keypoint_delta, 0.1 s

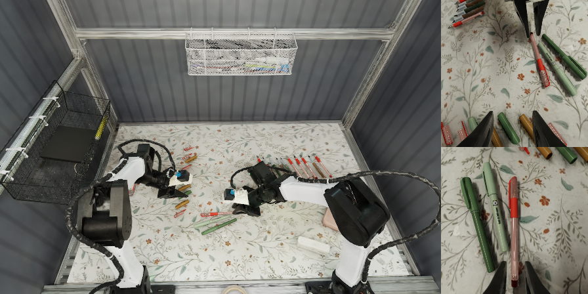R 50 847 409, -65 76 -2, -6 -2 100, 22. L -134 782 457, 75 66 6, -7 17 -98, 46. Camera 877, -1 77 64, 100 1 0

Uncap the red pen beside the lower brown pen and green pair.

R498507502504502493503503503 L500500500500501496500499504
